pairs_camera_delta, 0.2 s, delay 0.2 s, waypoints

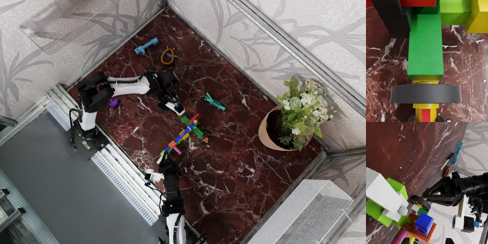R -66 147 1057, -16 -78 60, -36 -52 -78, 28. L -29 -45 1165, 50 64 59, -70 69 -16, 16. Camera 1166, 0 -21 -98

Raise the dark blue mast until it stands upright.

R: position x=-1 y=-11 z=+11 rotation rx=-0.2 ry=+0.3 rz=-0.2 grip=-1 | L: position x=+0 y=-1 z=-1 rotation rx=-0.5 ry=-0.2 rz=+0.1 grip=-16
